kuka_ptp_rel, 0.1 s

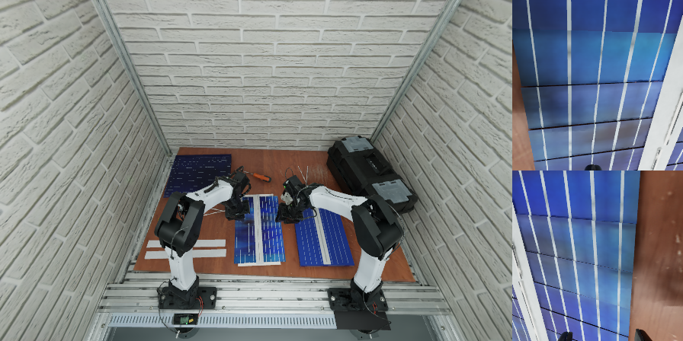R joints 33 107 70 -41 -21 32, 286 -50 46, -4 41 -91, 3 -91 -41, 40. L joints -25 108 73 -53 12 -33, 296 123 43, -5 -21 -98, 13 -97 20, 0. Camera -122 63 878, 64 0 -77, 1 -100 0

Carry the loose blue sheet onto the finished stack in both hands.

R: GRIP(40.4)
L: PTP_REL {A1 3.85, A2 -1.73, A3 -3.98, A4 2.12, A5 4.59, A6 3.39}
